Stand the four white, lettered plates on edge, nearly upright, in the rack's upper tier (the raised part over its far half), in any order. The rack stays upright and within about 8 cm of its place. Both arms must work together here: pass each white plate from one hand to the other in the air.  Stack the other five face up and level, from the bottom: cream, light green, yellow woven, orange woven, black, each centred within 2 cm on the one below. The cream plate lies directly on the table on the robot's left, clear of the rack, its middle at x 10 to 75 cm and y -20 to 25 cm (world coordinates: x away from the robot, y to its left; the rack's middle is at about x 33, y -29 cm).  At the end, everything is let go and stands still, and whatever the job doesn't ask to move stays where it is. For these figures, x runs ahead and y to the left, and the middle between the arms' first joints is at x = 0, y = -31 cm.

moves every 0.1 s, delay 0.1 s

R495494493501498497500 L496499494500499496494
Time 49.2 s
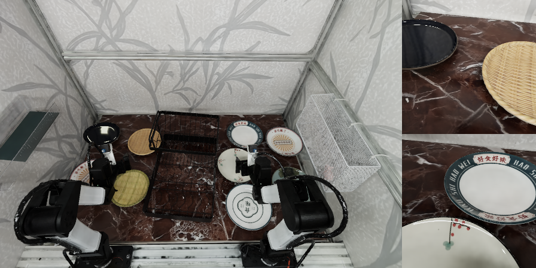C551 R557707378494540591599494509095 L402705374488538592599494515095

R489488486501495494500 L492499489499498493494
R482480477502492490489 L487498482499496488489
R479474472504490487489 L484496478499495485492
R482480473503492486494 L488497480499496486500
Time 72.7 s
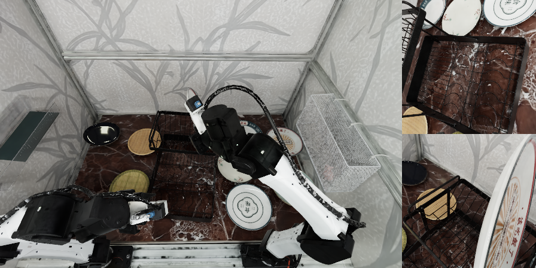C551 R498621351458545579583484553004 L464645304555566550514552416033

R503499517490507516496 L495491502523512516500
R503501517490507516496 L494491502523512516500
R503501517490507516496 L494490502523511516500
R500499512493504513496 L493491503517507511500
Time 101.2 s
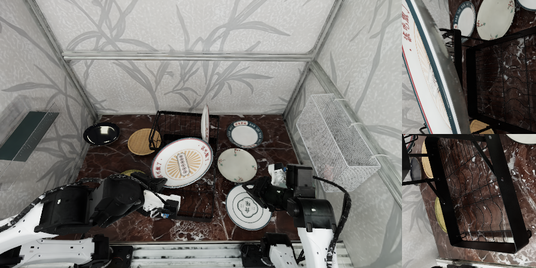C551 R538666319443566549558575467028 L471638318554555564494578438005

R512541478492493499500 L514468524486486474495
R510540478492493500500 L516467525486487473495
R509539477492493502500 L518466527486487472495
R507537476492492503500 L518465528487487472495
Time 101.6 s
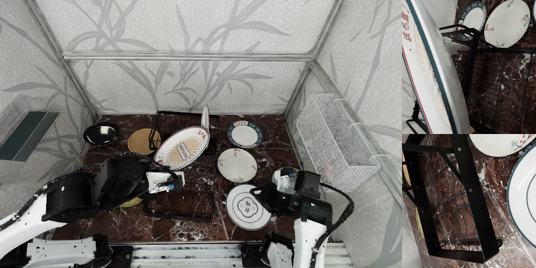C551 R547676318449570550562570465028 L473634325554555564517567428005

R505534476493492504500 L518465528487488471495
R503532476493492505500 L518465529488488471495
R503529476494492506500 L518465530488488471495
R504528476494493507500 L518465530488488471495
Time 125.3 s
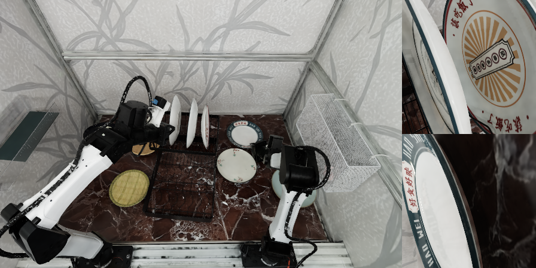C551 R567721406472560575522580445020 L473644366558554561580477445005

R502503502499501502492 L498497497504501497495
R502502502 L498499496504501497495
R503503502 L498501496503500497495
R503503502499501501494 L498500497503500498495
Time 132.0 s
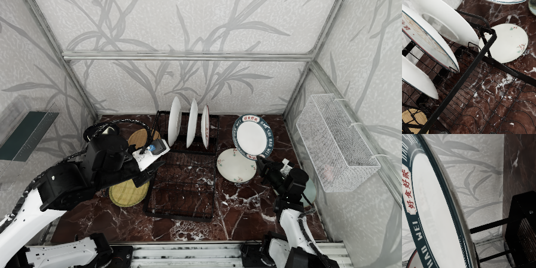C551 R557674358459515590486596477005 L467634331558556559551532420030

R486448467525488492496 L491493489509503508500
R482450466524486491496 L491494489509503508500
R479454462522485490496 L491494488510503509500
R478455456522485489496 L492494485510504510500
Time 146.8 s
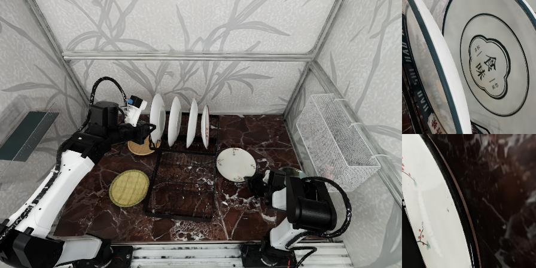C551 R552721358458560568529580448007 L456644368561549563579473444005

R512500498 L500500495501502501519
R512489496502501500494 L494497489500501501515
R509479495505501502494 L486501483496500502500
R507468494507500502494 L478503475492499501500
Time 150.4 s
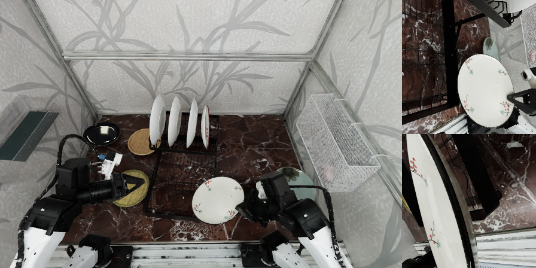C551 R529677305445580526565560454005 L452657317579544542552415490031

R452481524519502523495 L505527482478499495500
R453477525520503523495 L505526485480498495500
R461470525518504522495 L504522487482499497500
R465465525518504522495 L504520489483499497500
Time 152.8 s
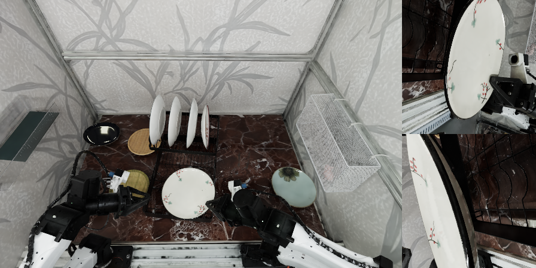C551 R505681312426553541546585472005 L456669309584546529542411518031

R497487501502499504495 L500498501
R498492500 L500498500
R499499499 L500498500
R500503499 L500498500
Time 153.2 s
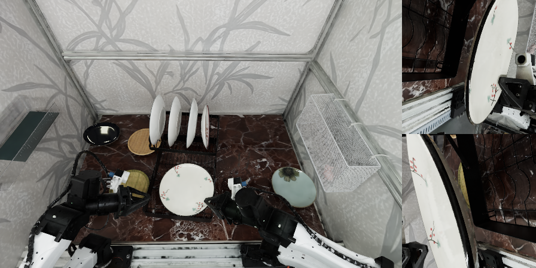C551 R503676312423548543541588475005 L456669309584546529542411518031

R501504499
R501504499
R501504499
R501504499
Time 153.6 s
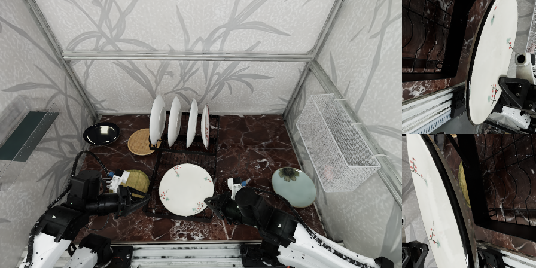C551 R503676312423548542541588475005 L456668309584546529542411517031

R501504499
R501504499
R501504499
R501503499
R501503499 L506504503501500500500
R501503499 L512508505502500500500
R501503500 L520515510503499501500
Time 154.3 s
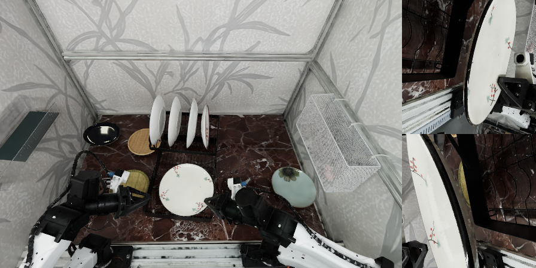C551 R503676312423548542541588475005 L457669309585545529542411516031

R501503500 L524518515504497501500
R500502500 L525515521505494500500
L524513526504492500500
L521508526504491499500
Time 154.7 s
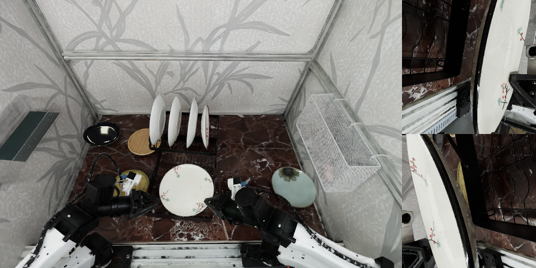C551 R504677312423549542542587475005 L464676308585546525544411512031

L519505524504492498500
L512501518503493498468
L506498514503494498468
L502497510502495499487
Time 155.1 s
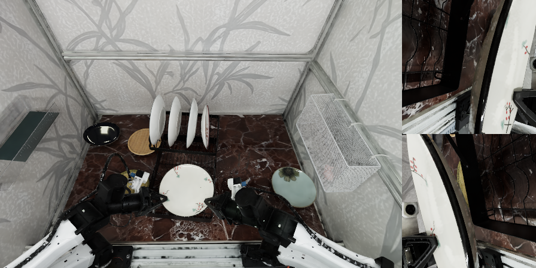C551 R504677312424549542542587475005 L470678312585545527543411512009

L500499509503496500495
L500499509503496500495
L501499508503496500495
L501499508503496500495
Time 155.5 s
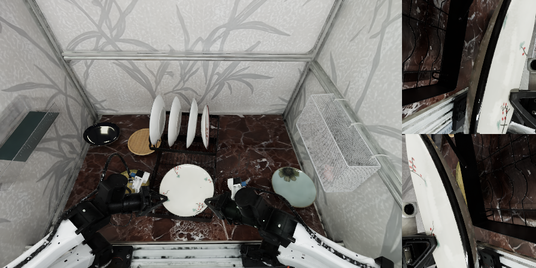C551 R504677312424549542543587476005 L470678313585545528543411514006

L500498508503497500495
R500500499499500501524 L500498507503497501495
R499500498499500501525 L500498506503498501495
R499501498499499500518 L499498504503498500495
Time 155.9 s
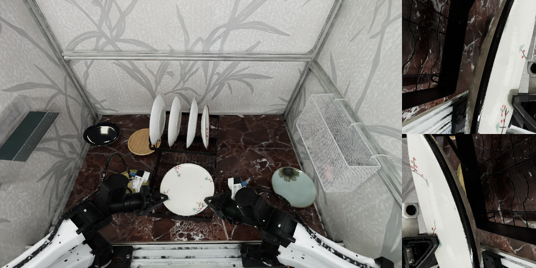C551 R504676313424548543541588476019 L470679314584545530543411514006

R501507497498499497500 L499496502
R502506498499499497500 L500497501
R502505497
R511500492
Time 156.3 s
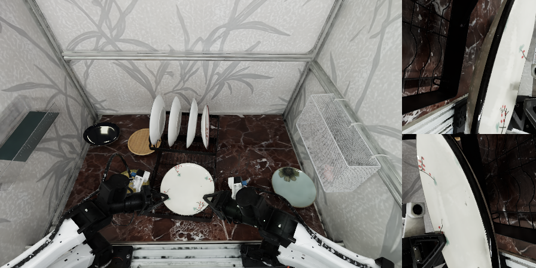C551 R503675313423547544540588476029 L471679314584545531543411513006

R521495487
R535495491497502496500 L501498499
R543498498495505494500 L501497497
R539511503493505490500 L503495495499503498495
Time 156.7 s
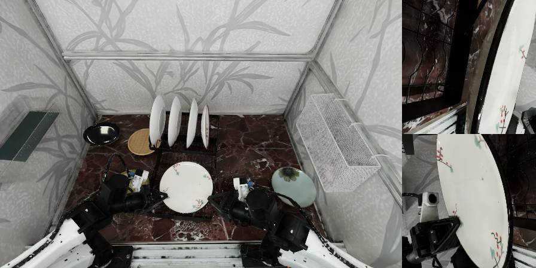C551 R509668311420540546533592478029 L469681316581547534545412514006

R536535503489504486500 L495491495500503497495
R534545504486503486500 L485490495500502497495
R531543504487503488500 L481490495500502498495
R528543501488502490500 L474492493500501498495
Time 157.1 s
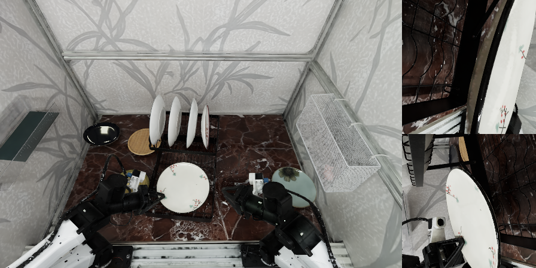C551 R521668318428543555533590472029 L466681317580549536546413517006

R523544496487500491500 L470495489498502499495
R524547496486501492500 L465495487498502499495
R528549496486504493500 L464494484498501499495
R529551495485504495500 L467492480498501498495
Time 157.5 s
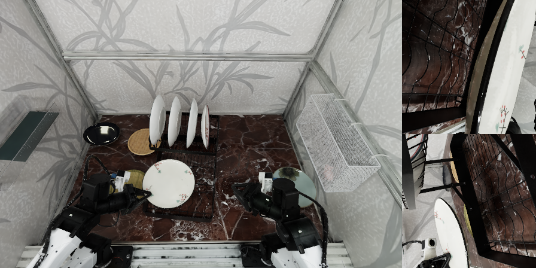C551 R529672323434546559534589468029 L452683319574551544546414523006

R524548493485503496500 L477488478499504497495
R525548491485503498500 L481487478500504495495
R526548489486504499500 L484487477501503494495
R522544488487504500500 L490488479500503492495
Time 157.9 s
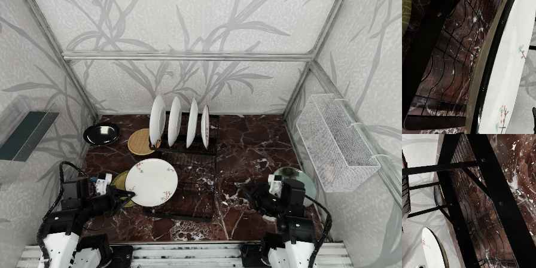C551 R540680326443551565533586461029 L438683318565554553547416528006

R521543485487504501500 L492488481500501491495
R520542484488504503500 L494486483502500489495
R519540484488505504500 L498484485503500487495
R518539482489505505500 L495484492505496485495
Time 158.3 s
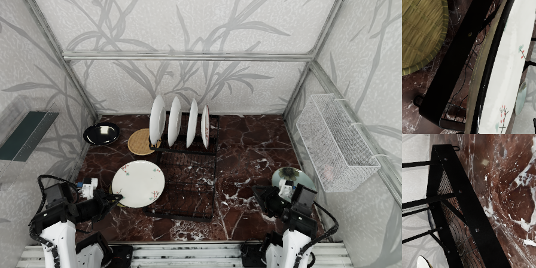C551 R552688328454555570529584454029 L427685317556558558548419535006

R518536481491506505500 L493483497508493484495
R515532482492506506500 L495481501509492482495
R513529481492505506500 L493485508510491482495
R511525482494504507500 L493489512510491481495
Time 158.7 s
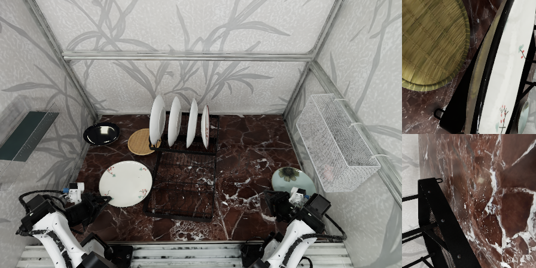C551 R564695327464557574524582448029 L417687317548558565545420539006

R513523482494507507500 L489493517511488480495
R515519482496507507500 L484498520510486480495
R515515483497507507500 L482500522510486481495
R515513484497507508500 L481501523510486481495
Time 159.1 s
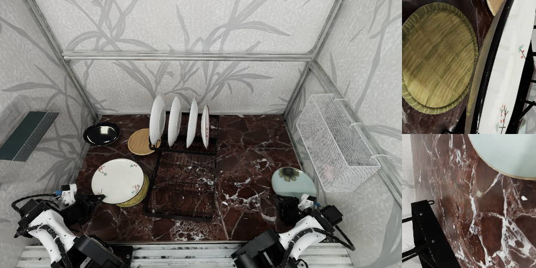C551 R575700325474559576519581444029 L409692321542556572540418540006

R518507485499507506500 L480501525509486481495
R522502486500507504500 L479502526509486482495
R520501487501507504500 L482498524509488483495
R519502487501506505500 L481498526508489485495
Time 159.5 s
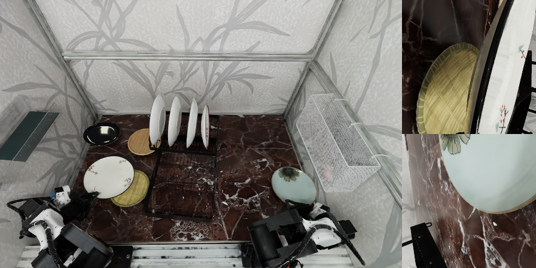C551 R588703321484560579513580442029 L399698327532553578529416545006

R520503485502507506500 L481499527507489485495
R518503486503507508500 L483500526506491486495
R516504489503507507500 L481503527505490488495
R512505493504506508500 L478504528504489490495
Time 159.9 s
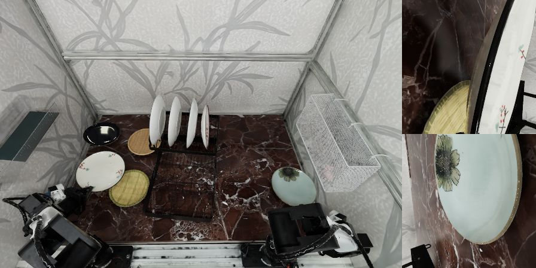C551 R600704317495559580510580441029 L390701335524549584520413546006

R510506495504506508500 L479505528503489492495
R502504497504504509500 L487501520503493493495
R495505502503503510500 L489499518504494494495
R489505505503502511500 L492499517504495494495
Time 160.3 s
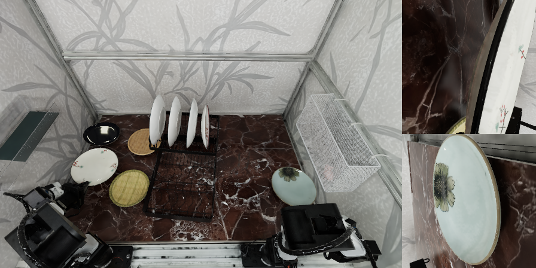C551 R608706315502558582510581443029 L383705342515549586512413548006

R487507507503502512500 L494501517503495494495
R483508507503501514500 L496501515503496494495
R480510507503501515500 L497499513503497495495
R477511506502501516500 L498498511503498495495
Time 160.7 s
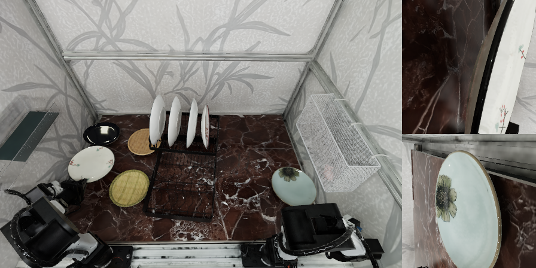C551 R612705317506556582512582443029 L379706346510549587508413548006

R476512505502501516500 L499498510503499495495
R476511505502501516500 L500498511503499496495
R477511504502500516500 L499497511503499496495
R476511504502500516500 L500496511503500497495
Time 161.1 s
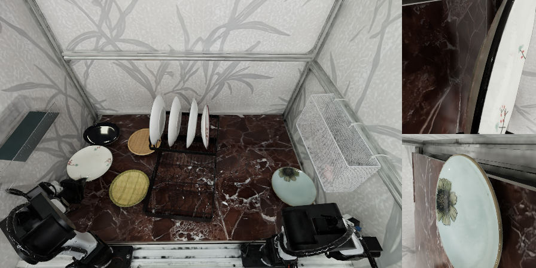C551 R613706318507556583511582444029 L377708348507549587505413549006

R475511503501500516500 L501495509503501497495
R475510503501500516500 L502494508503502497495
R474510502501500516500 L503492507504502497495
R474510502501500516500 L503492507504503498495
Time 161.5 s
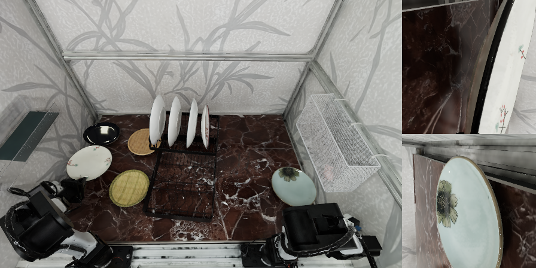C551 R613707318507555583511582444029 L376709349505550587503413550006

R473510502501499516500 L503492507504503498495
R476508501501499515500 L504492506504503498495
R481505501500499512500 L504493506503503498495
R486502500500500508500 L504492505503503498495
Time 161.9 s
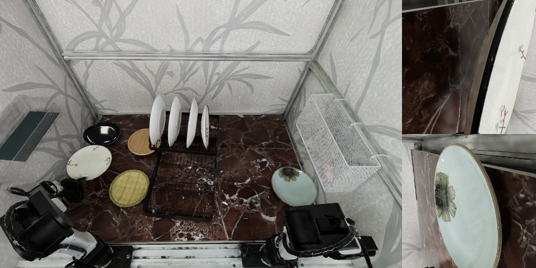C551 R610708319503555584505583445029 L376709350505549587502413549006

R490501500500500506500 L503493504503503499495
R494500500500500503500 L503495502502502499495
R498499500 L503498501
hold
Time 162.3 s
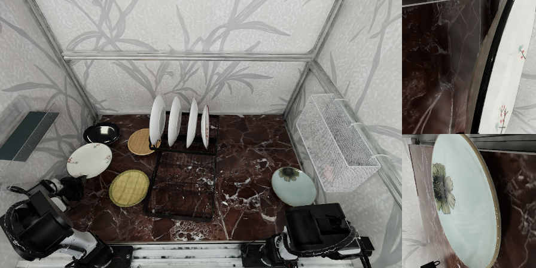C551 R607709319499555584499584445029 L377707351507547588503412547006

hold
R502499500
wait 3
R501511505 L502512497499499499495
R501523510 L503524494499499498495
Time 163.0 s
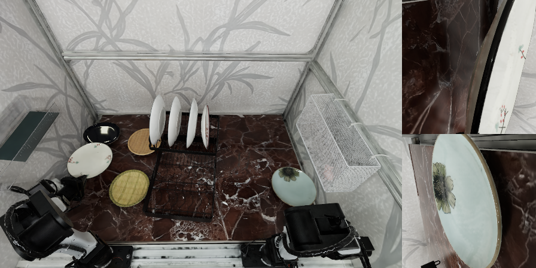C551 R606709319499555584500584445029 L377707351508547588502412547006

R501533514 L505535493498499497495
R506537514 L508542490497498496495
R512525512500502497500 L507535491498498497495
R515512511500503495500 L503524494
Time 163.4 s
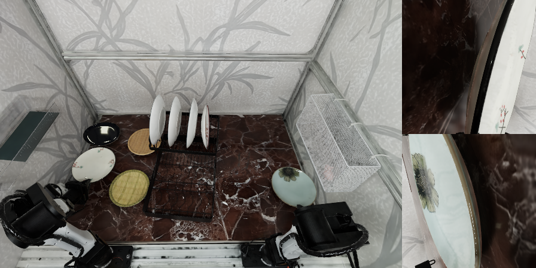C551 R603718323495555584497584445029 L379716350510549587499413549006

R515503513500503494500 L499511497
R511502515499502496500 L498505498502499502495
R509503515499502497500 L500503497501499501514
R511503514498503497500 L502506496499499500513
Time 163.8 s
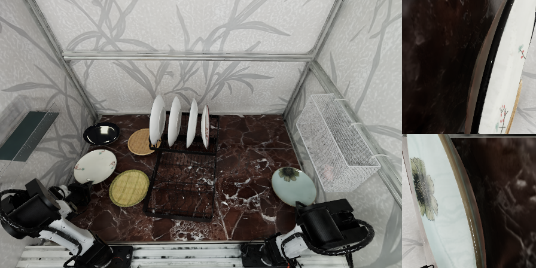C551 R604719328496553585499585447029 L378719350509547588500412547006

R511505508497504498494 L504507494498499498510
R510507502497504498494 L505511491495498496500
R510509498497504498481 L504511483494498496500
R509510497498503498484 L504510477494498496500
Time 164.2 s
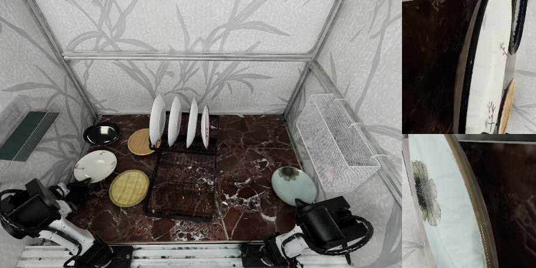C551 R604720331496554584499584446020 L378717351509543590503410543018

R508508497498502497484 L503508470494497496500
R508505498499502496493 L505508466493498496500
R507492498500501496494 L509508465492499495500
R507481497502501496494 L512508466492500494500
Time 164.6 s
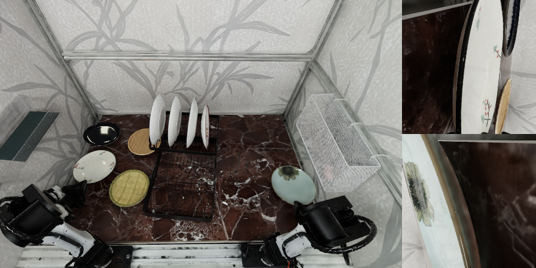C551 R604721330496554584497584446006 L375714346506541591504409541018

R500468498503501497494 L516511469491501492500
R495457501505500496494 L519516470489501490500
R495462504506499497494 L520519476489501489500
R483471507504498500494 L522516479489502490500
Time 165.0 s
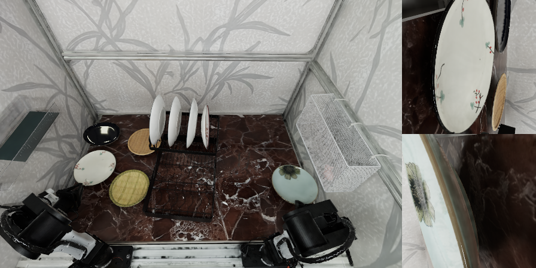C551 R603714329499555584498584445006 L375709341507540591507409540018

R471479510503497504494 L525512482490503491500
R463479513502496503494 L526508482491504492500
R462480512502497503494 L530506483491505492505
R465481511500498503494 L535505484491506492505
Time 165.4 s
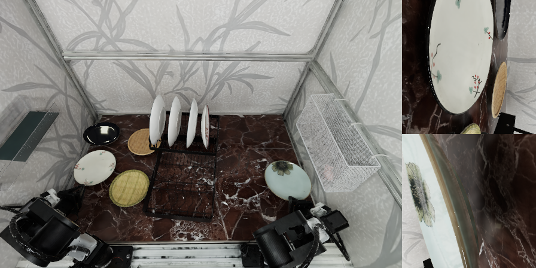C551 R592708331494555584499584445006 L379707338511541590510409540018

R466483511499499504494 L539505485490507491500
R466483508497500504494 L542505487490508491500
R466483505496501503494 L544506488489510490500
R468483502495502502494 L544506488489510490500
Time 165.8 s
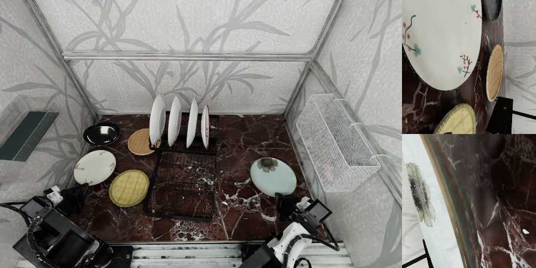C551 R577705333486557581500582443006 L387702337518541589515409539022

R473478499493502501494 L543505487489509491505
R478471497491503499494 L543505486489509492505
R484462497492504497494 L541505486489509492500
R490448500496504493494 L540505486488509491500
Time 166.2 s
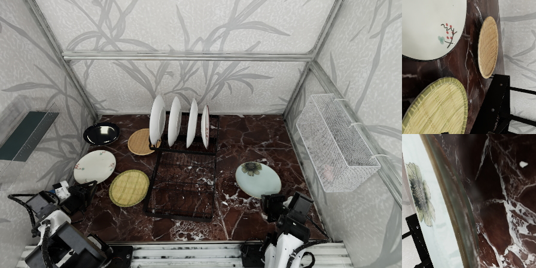C551 R562703329477567571501573432006 L397698337529541586520409536026

R495442501498504492494 L539504485488509492500
R497441502497504491494 L539503484488509492500
R503454506501506492494 L528508485488505493500
R502455506501505493494 L527508484488505493505
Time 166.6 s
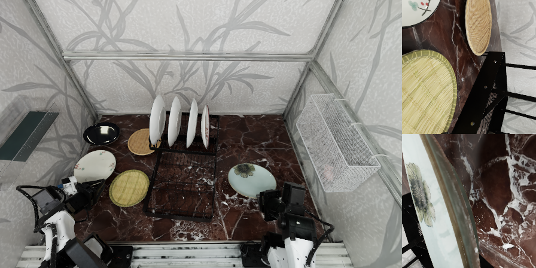C551 R554691325476576561509564424006 L406693336539541582525409534026

R500453504501504493494 L529508483487505493505
R496443504501502492494 L534504483488507494500
R498449510506502494494 L525507485488504494500
R497453507506502495494 L523508484486504494500
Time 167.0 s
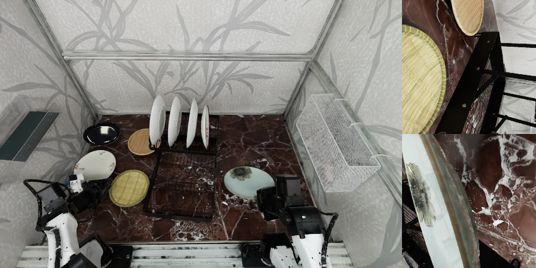C551 R549683320476583551516555418006 L414689334547540578528409530031

R495456503504501495494 L524507483486504494500
R489451500503498494494 L529504481486506495500
R480453499506495497494 L532503479486507496500
R477459498508495499494 L532501478486508496500
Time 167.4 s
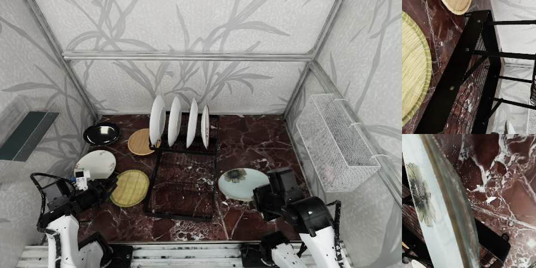C551 R544674315474587543525549416006 L422685332555540573531409527031

R480468499509498501494 L526505479485506497500
R477477503511498504494 L524505478484505498505
R472483507514498507494 L525506477484506498505
R472484512515498508494 L521507478484504499500
